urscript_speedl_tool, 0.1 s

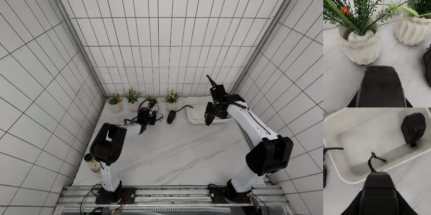R 323 605 472, 13 89 43, 93 4 -37, 45. L -69 736 539, 27 59 76, 94 0 -33, 44. Camera 796, 0 76 65, 100 0 0

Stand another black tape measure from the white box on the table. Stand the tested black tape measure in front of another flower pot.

speedl(in_tool([-0.186, -0.112, 0.009, -0.31, -0.08, 0.70]), a=5) # right
rq_move(173) # right
speedl(in_tool([-0.020, 0.001, 0.006, -0.02, -0.04, 0.01]), a=5) # left
rq_move(159) # left
